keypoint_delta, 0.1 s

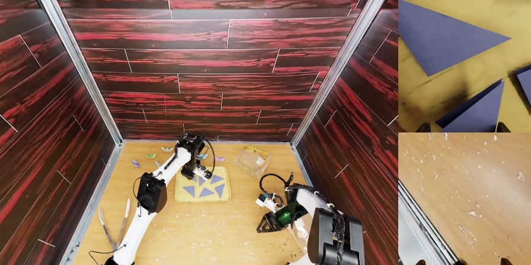R 255 805 226, -68 69 -22, 64 72 27, 57. L -50 844 510, 0 100 6, -44 6 -90, 48. Camera 888, -1 71 70, 100 1 0

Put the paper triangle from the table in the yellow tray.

R500500500503503501497497499 L499505503506499502497503483
